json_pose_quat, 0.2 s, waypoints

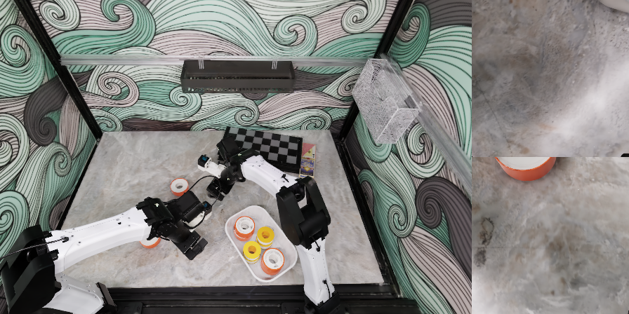R 402 -1 92, 20 45 -87, 90 -44 -3, 91. L 195 74 97, 18 -17 -97, -68 -73 0, 92. Camera -131 -65 888, 64 0 -77, 0 -100 1
{"right": {"position": [0.402, -0.001, 0.092], "rotation": [0.145, -0.823, -0.508, -0.209], "gripper": 0.091}, "left": {"position": [0.195, 0.074, 0.097], "rotation": [0.048, 0.923, -0.365, 0.115], "gripper": 0.092}}

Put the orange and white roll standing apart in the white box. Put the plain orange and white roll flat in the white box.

{"right": {"position": [0.416, 0.040, 0.083], "rotation": [0.142, -0.828, -0.491, -0.233], "gripper": 0.092}, "left": {"position": [0.206, 0.113, 0.095], "rotation": [0.048, 0.941, -0.302, 0.144], "gripper": 0.091}}
